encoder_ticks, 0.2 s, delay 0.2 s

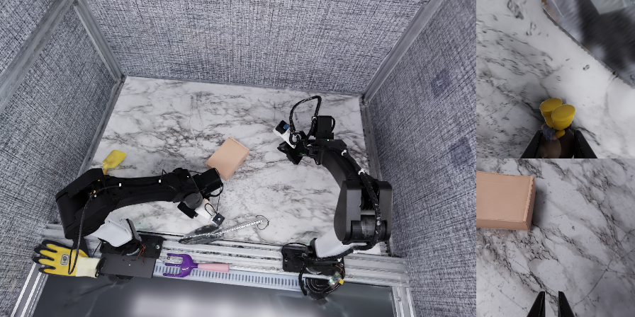R joints 5 94 59 -23 -35 -48, 372 -178 111, 38 59 -71, 87 -49 6, 11. L joints -55 90 47 -44 -1 66, 148 102 21, 5 -2 -100, -86 51 -6, 28. Camera -106 -50 915, 46 3 -89, 9 -100 2
2100,3122,2714,1781,1655,1506,11,1427,3073,2578,1550,2035,2801,28

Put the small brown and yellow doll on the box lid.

2100,3122,2714,1781,1655,1506,13,1427,3073,2578,1550,2035,2801,25
